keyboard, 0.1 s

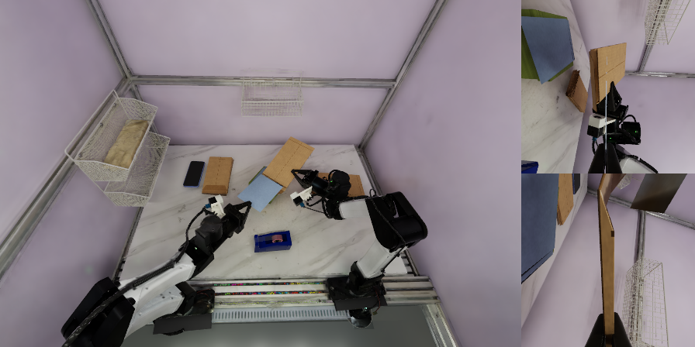R 157 682 537, -80 2 59, -19 -96 -22, 5. L -27 665 374, 60 12 79, 7 -99 9, 1. Camera 875, 2 79 61, 100 -3 0

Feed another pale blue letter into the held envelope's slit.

R> a1 k2 j2 x5 L> x1
